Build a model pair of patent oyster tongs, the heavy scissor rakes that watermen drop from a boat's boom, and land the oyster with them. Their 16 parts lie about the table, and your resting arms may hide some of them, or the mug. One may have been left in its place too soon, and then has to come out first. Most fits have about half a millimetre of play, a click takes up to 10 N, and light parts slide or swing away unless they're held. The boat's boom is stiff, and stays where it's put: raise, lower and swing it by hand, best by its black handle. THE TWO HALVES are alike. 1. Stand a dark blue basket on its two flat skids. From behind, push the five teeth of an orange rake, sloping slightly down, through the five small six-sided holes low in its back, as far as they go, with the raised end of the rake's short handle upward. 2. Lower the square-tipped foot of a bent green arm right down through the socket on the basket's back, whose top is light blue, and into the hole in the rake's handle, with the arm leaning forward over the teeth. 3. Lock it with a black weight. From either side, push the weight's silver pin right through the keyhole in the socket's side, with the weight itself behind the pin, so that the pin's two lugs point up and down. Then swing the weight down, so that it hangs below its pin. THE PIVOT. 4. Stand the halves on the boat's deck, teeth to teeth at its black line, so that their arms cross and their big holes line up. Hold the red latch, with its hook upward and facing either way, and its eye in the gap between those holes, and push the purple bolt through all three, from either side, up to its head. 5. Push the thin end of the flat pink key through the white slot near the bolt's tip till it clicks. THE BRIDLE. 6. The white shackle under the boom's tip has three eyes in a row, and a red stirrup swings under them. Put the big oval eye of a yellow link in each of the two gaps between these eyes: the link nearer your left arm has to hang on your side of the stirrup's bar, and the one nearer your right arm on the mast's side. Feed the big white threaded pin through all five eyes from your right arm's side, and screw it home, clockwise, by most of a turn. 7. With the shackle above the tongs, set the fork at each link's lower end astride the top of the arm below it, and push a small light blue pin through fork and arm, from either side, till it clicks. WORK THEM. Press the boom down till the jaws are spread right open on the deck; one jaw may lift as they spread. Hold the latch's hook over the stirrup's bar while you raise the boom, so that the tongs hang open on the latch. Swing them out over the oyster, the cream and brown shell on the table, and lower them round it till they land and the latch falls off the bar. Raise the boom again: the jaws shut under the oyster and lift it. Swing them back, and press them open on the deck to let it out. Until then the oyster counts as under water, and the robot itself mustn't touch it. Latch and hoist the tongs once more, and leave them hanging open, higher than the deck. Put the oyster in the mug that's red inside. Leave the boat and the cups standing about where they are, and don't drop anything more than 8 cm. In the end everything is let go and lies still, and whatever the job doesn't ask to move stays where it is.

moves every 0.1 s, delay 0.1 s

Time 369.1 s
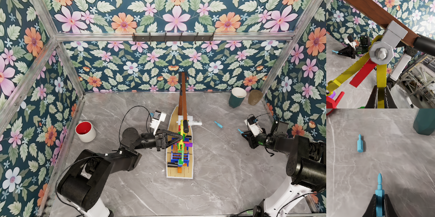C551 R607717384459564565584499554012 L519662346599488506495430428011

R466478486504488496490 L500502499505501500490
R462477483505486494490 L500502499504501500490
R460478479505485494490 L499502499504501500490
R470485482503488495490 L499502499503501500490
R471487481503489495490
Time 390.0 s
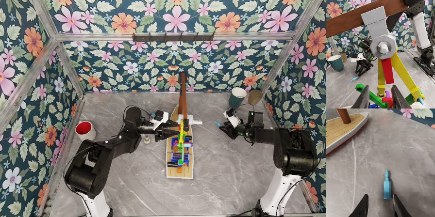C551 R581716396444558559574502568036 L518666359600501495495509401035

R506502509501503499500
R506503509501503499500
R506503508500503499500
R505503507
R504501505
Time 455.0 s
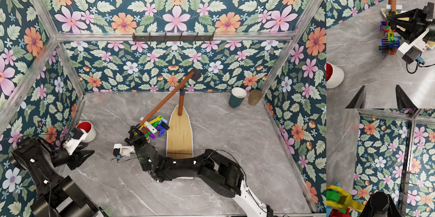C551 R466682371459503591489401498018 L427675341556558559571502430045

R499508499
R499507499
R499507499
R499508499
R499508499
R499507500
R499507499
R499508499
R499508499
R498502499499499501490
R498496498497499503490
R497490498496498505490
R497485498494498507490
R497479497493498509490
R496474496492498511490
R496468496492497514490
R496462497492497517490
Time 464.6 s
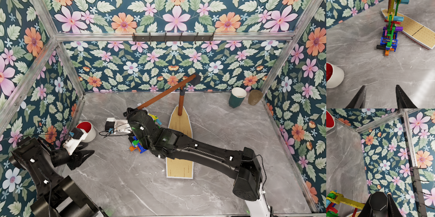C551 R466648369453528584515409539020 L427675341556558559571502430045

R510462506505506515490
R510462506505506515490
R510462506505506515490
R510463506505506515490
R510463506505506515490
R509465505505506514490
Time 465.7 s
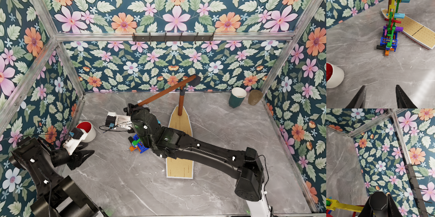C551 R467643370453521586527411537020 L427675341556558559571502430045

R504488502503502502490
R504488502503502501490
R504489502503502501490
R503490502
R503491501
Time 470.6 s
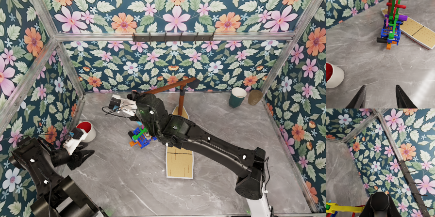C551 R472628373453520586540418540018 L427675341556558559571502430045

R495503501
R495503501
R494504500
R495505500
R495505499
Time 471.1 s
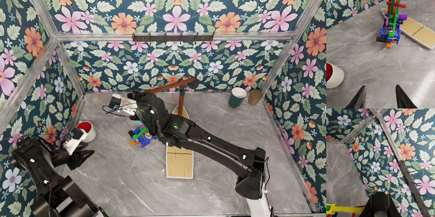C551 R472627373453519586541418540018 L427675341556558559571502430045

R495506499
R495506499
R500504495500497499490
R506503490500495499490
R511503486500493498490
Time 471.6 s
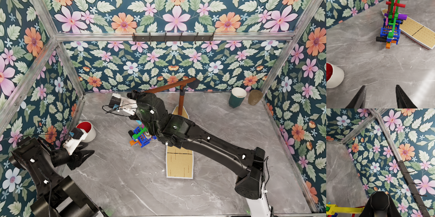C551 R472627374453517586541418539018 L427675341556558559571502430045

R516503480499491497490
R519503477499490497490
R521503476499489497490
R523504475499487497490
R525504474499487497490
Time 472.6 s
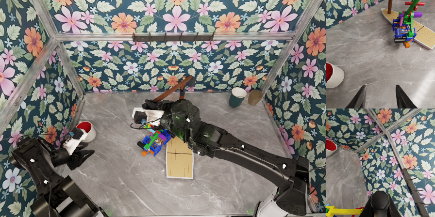C551 R486627361430516570530418548018 L427675341556558559571502430045

R529506478501487497490
R529506479501487497490
R529506480501487497490
R529507481501487497490
R530507482502487497490
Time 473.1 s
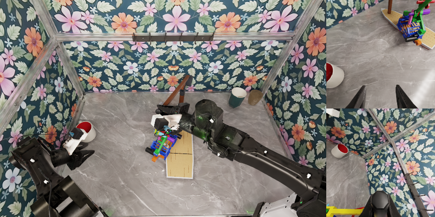C551 R496628355419516557521417552018 L427675341556558559571502430045

R530508483502487497490
R530508484502488497490
R529509485502489497490
R526509486502490497490
R520509489502493497490
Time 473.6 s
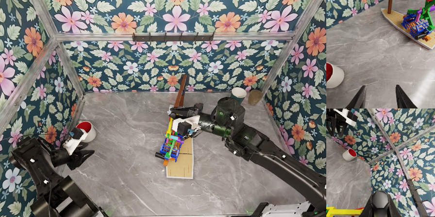C551 R508628350410514542512417555018 L427675341556558559571502430045

R516509490502494497490
R514509491502496497490
R513509491502496497490
R509509492502498497490
R509509492502498497490
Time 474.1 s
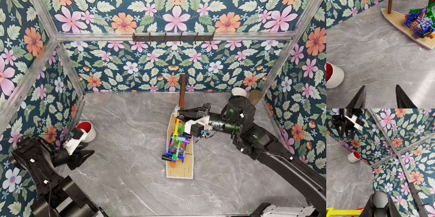C551 R513628349407514534508417555018 L427675341556558559571502430045

R509509492502498497490
R510510492502497497490
R510509492502498497490
R507509492502499497490
R505509493502500497490
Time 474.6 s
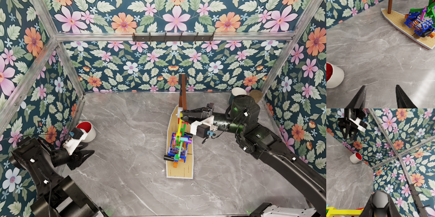C551 R516629348406514530506416555018 L427675341556558559571502430045

R503508494502501497490
R502508494502501497490
R502508494502501497490
R502508494502501497490
R502507495501501497490
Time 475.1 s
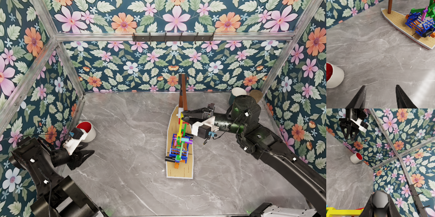C551 R517629348405513530505416554018 L427675341556558559571502430045

R501505496501501497490
R501504496
R501503497
R500502497
R499501498
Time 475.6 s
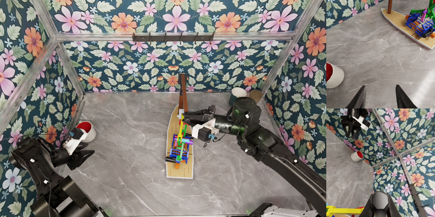C551 R517630347406515531504415553018 L427675341556558559571502430045

hold
hold
hold
hold
hold
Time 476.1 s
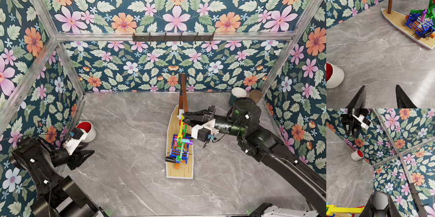C551 R518631347407516532503415552018 L427675341556558559571502430045

hold
hold
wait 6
R499502498500500501490 L513505506503504500500
R499505497502500500490 L526509512505509501500
R500508497 L535512516507512501500
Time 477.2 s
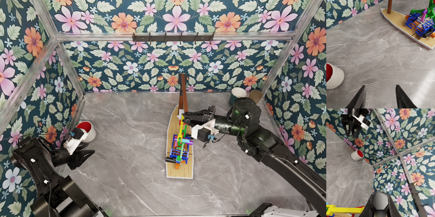C551 R518631347407516532503415552018 L429676342558558558570502428045

R501510497504500500490 L537509519510512501500
R501510497504500500490 L536507521512511501500
R500511497504501500490 L536506521513510500500
R500511497505501500490 L537504521513511499500
R500513497505501500490 L538503520513511498500
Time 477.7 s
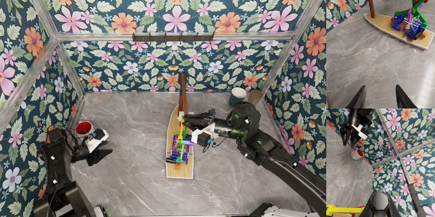C551 R518634346406515532503413549018 L445682347568555549554508416045

R500513497506501500490 L538502520513511497500
R500514497506501500490 L539502517512511496500
R500515496506501500490 L540501516513512496500
R500515496507501500490 L540500516512512495500
R500516497507501500490 L541501514512512494500
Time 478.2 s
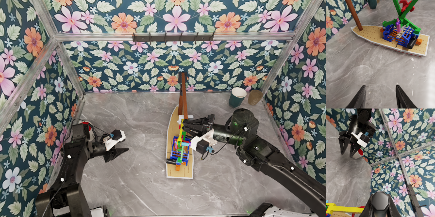C551 R518639344407513533503410543018 L462686351577548541539516409045

R500517497507501500490 L542503513511512494500
R500516497507501500490 L540502511510512494500
R499517497507501500490 L541500510510513493500
R499517497507501500490 L542500508510514493500
R500516498507501500490 L540501505510513493500
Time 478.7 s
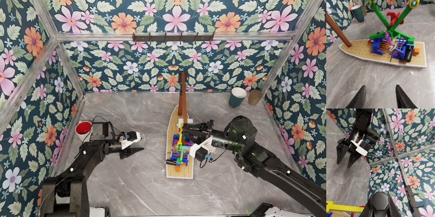C551 R517644342407511534503407536018 L479689354586541530523522405045

R500517498507501500490 L541500502510514492500
R500518498507501499490 L542499501510514492500
R500517498507501500490 L539498501509514492500
R500518498507501499490 L540499498508514492500
R499520498508501499490 L541497497509515491500
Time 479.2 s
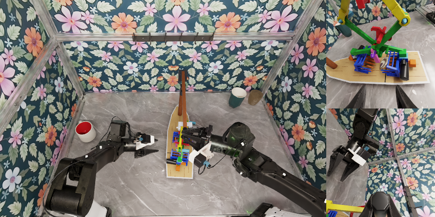C551 R517649341407509535502405530018 L496693353593533514506526404045

R499518499507501499490 L538495498509514491500
R499521499508500499490 L524492501508509493500
R499524499509500499490 L511487506508504495500
R499528499511500499490 L505486506507502496500
R498529499511500499490 L503488506506501497500
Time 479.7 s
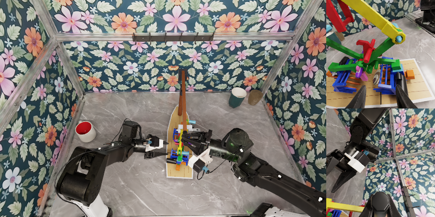C551 R518655340407506536502403523018 L506695351596527503495529404045

R498528500511500499490 L503490505505501497500
R498527500510500499490 L502491505504501497500
R498521501508500499490 L502492504504501498500
R498517501507500499490 L501495503
R498515501506500499490
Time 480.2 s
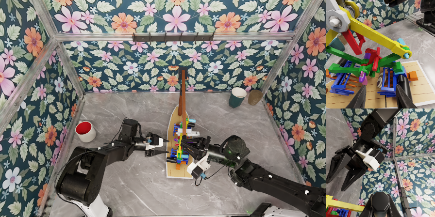C551 R518662340407503537502401513018 L507692352597525503495533406045

R498516502506500499490
R498516502506500499490
R498516502506500499490
R499516502506500499490
R499516502506500499490
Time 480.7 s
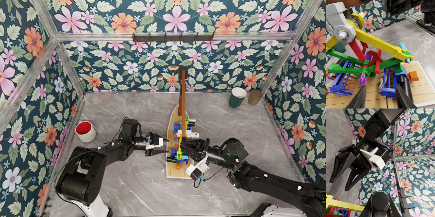C551 R517666340407501537502400509018 L507692352597525503494534406045

R499516501506499499490
R498513500505499499490
R498510500504499499490
R499508500503499499490
R499507500503499499490
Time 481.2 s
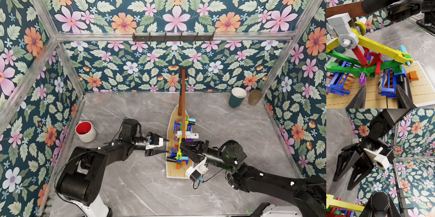C551 R517668340407500537502400505018 L507692352597525503494534406045

R499507500
R499507500
R499506500
R499505500
R499504500
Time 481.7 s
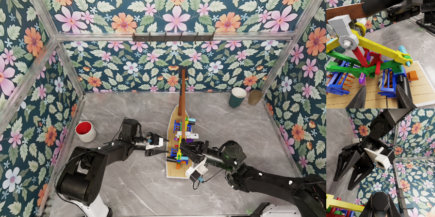C551 R517669340407500537502400504018 L507692352597525503494534406045

R499504500
R499504500
R499504500
R499504500
R499503500
R499503500
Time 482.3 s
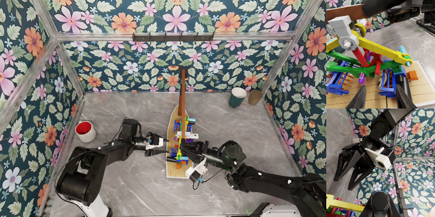C551 R517669340407500537501400504018 L507692352597525503494534406045

R499503500
R499503500
R499503500
R499503500
R499503500
R499503500
R499502500
R500503500
R499501500500500499490 L508500499
R499499499 L515500499
R499497499499500500490 L520499499
R499496500 L521499501
R500496500 L517498503500497500500
R500496500 L513498505500496500500
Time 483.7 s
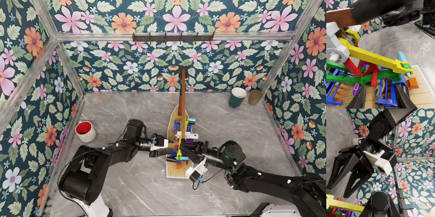C551 R517670340407500537501400503018 L513692350597525500492533406045

R500496500 L508497508498496500500
R500496500 L505496509497496500500
R500496500 L503495511494497500500
R500496500 L502494511492498501500
R500497500 L501496509492498501500
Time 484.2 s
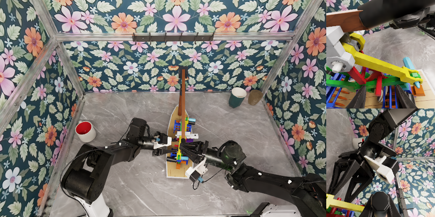C551 R517669340407500537501400504018 L516691352597525502494531405045

R500498501 L500498506488499501500
L500500504486499501500
L500499505483500501500
L500499503486500501500
L499500500490500501500
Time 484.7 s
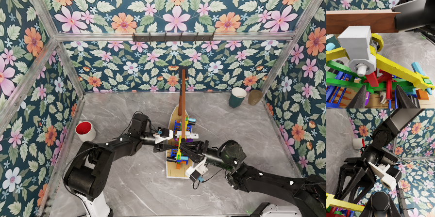C551 R517669340407500537501400505018 L517689356597526500495520402045

L498501498493500500500
L497501498495500500500
L498500498497500499500
L498500499
hold
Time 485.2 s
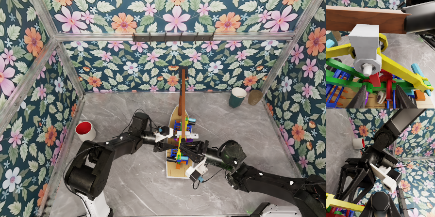C551 R517669340407501537501400505018 L517690356596527499495514401045

hold
hold
R500502501
R500505501502500500490
R500508501
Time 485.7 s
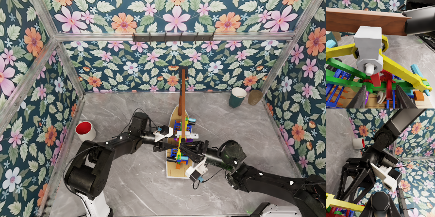C551 R517669340407501537501400505018 L516689356597526498495513401045

R500510501504500500490 L499502499
R500513500505500500490 L499502499
R501513500505500500490 L500502499
R502513500505500500490
R502513500505500500490
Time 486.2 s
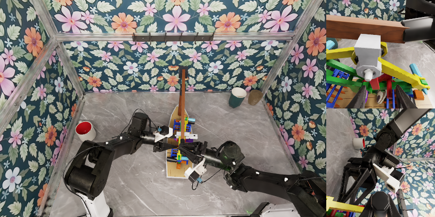C551 R516671340407500536501400502018 L516689356597526498495513401045

R502512500505500500490
R503511500504500499490
R503510499503500499490
R503510499503500498490
R503510499503500498490
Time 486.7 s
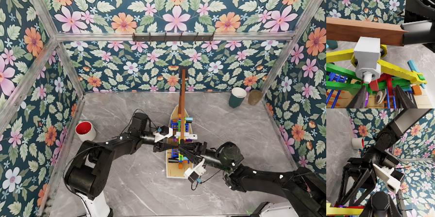C551 R516671340407498536502400501018 L516689356597526498495513401045

R503510499503500498490
R503511499503500498490
R503510499503500498490
R503510499503500498490
R503510499503500498490
R503510499503500498490
